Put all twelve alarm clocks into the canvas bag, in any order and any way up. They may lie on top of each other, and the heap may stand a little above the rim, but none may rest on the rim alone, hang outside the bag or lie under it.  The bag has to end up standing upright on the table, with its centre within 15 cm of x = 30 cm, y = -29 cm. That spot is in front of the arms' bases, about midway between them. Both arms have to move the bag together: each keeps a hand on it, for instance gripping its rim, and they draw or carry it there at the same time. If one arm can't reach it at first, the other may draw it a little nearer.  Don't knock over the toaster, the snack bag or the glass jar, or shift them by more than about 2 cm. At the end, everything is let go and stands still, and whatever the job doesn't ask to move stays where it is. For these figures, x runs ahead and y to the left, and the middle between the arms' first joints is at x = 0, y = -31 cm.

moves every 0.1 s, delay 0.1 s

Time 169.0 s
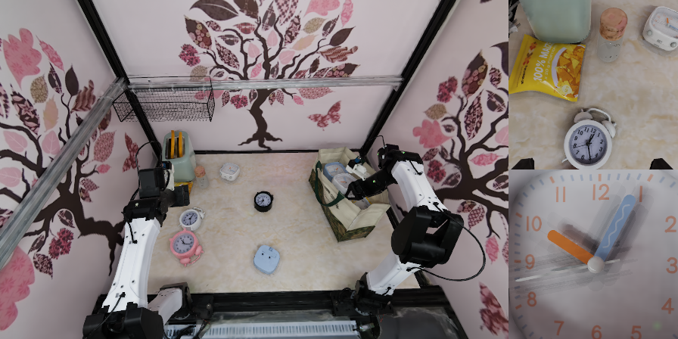C550 R590678365468594514588524541068 L424661355493573568599500510070

R498500499
R500500499
hold
hold
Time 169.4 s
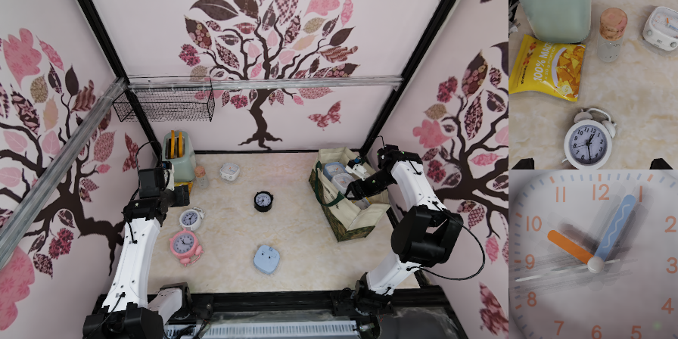C550 R589678365467593514588525541068 L424661355493573568599500510070

R500504500
R500507500
R501508500
R501508501
R501508503
R501508503
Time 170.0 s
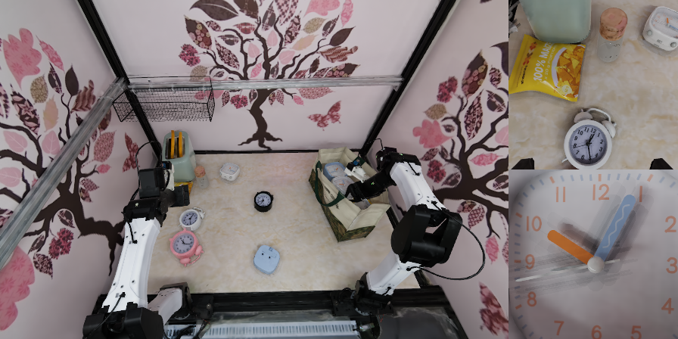C550 R589681363466593512588527540068 L424661355493573568599500510070

R501508503
R502507504
R501507504
R501507504
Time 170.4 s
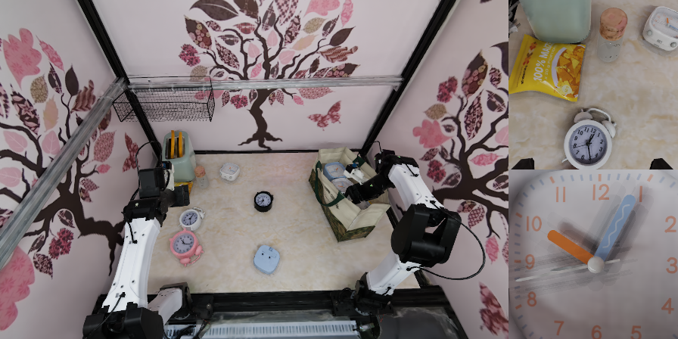C550 R589683363466593511588527540068 L424661355493573568599500510070

R501508504
R501507503
R501509502
R500500500
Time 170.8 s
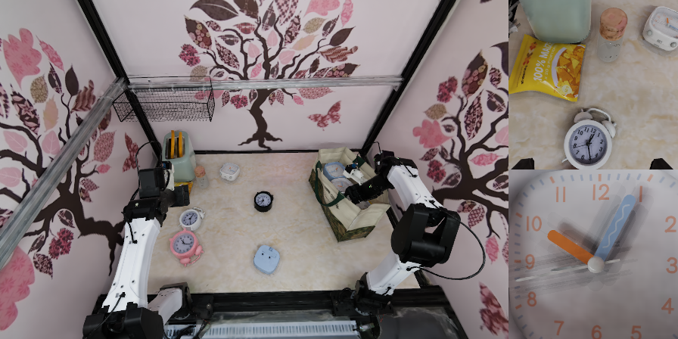C550 R589685365466593514588526541068 L424661355493573568599500510070

R500500500500500500490
hold
hold
R500500499499500500514
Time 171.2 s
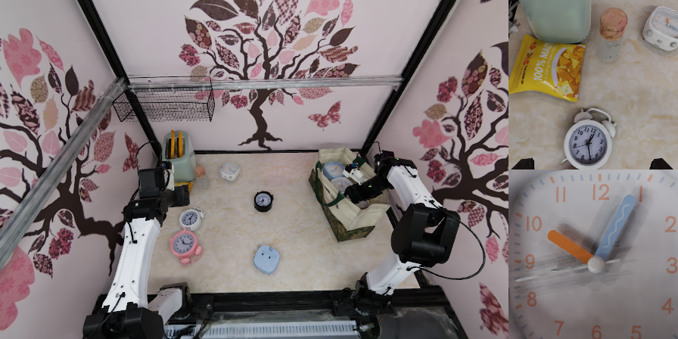C550 R589685366466593515588525541068 L424661355493573568599500510070

R500500498499500500514
R500500499499500500512
R502501498
R502501498
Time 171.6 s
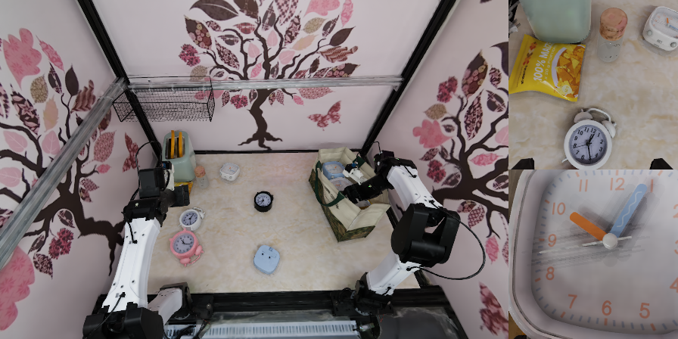C550 R589685366465592515587526542080 L424661355493573568599500510070

R502501498
R502480496
R503460494497500498500
R502445496499502497500
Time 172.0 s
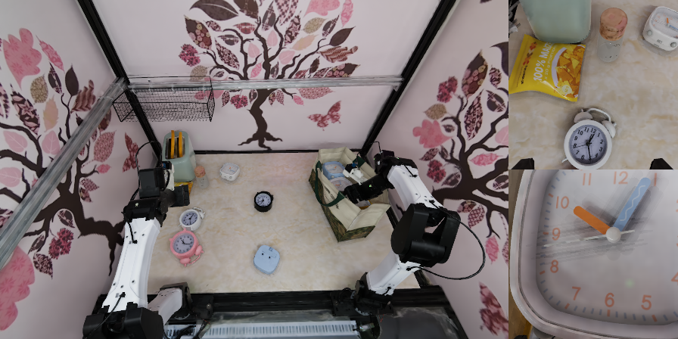C550 R589683365466593514587526541080 L424661355493573568599500510070

R500442496501504497500
R485446494501508496506
R471447496502512495506
R459457498502513495500
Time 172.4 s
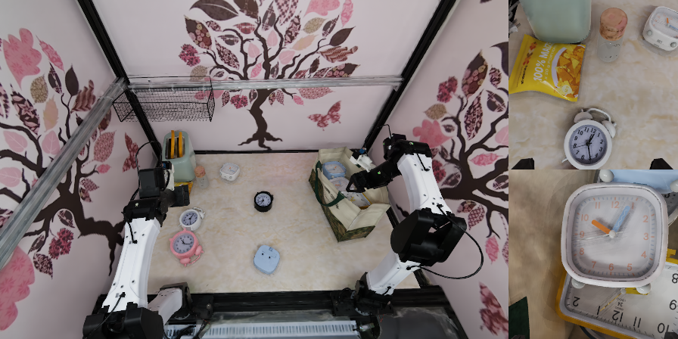C550 R588665366470594518590521538084 L424661355493573568599500510070

R455467499503514495500
R459475499503515495500
R473481501504514496500
R473484504506514496500
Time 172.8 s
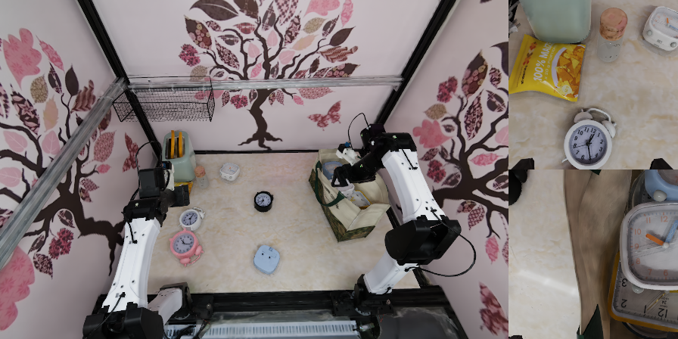C550 R573658365476595518593517532086 L424661355493573568599500510070

R470488505506514496500
R463488507508513496500
R469487509509511497500
R471491512509512498500
